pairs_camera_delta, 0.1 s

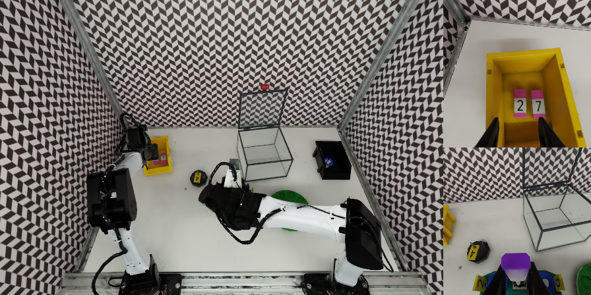R 37 100 770, 5 -48 88, 100 5 -3, 21. L -316 16 995, -8 -7 99, 99 -11 8, 42. Camera 886, -1 -63 -77

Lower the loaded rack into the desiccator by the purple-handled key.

R: position x=+1 y=+8 z=+7 rotation rx=-0.3 ry=+1.2 rz=-0.6 grip=-16 | L: position x=+0 y=+0 z=+0 rotation rx=+0.0 ry=+0.0 rz=-0.1 grip=-1
